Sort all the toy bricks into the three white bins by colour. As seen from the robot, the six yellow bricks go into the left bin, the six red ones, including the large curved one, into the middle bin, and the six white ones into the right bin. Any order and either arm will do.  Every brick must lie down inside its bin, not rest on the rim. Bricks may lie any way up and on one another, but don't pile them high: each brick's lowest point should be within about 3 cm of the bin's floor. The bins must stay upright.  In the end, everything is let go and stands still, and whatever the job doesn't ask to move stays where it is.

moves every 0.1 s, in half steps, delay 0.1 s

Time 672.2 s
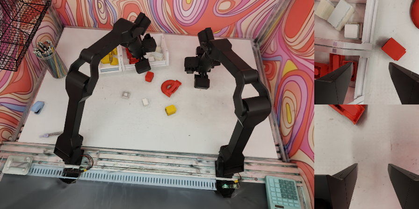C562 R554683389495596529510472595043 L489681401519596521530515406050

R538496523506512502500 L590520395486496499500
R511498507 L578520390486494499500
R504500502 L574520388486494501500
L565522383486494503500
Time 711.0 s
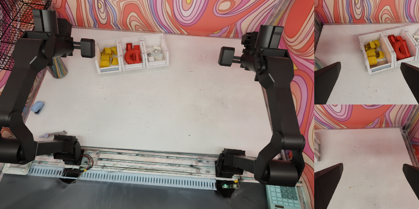C562 R580637375507565576600501490086 L428637385508566575599500489084

hold
hold
hold
hold
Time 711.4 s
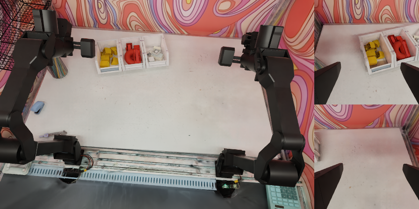C562 R580637375507565576600501490086 L428637385508566575599500489084

done
